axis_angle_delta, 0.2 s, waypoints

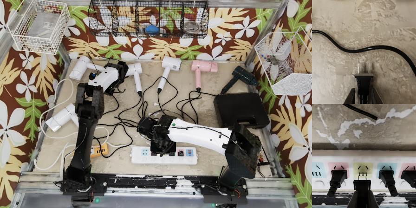R 131 -37 84, -1 -1 -100, 0 -100 1, 14. L 491 304 19, 11 64 -76, 98 -18 -1, 24. Camera -119 -17 898, 52 2 -86, 2 -100 -1

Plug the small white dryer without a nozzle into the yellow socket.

right position: -0.1 -0.2 -0.5; rotation: -0.17 -0.70 -0.69 0.6; gripper: 0.0
left position: 0.0 0.0 0.0; rotation: 0.17 -0.67 -0.72 0.1; gripper: 2.4
